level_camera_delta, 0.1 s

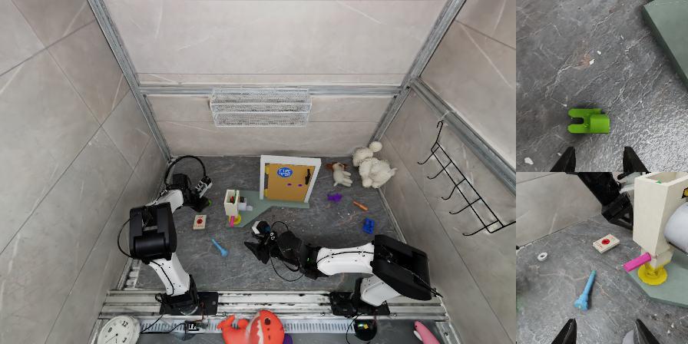R -23 757 306, -83 32 45, 51 15 84, 46. L -252 848 524, 29 86 43, 83 0 -56, 36. Camera 901, 0 77 64, 100 0 0

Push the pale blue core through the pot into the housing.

R487525487505520501499 L500500500500500500501
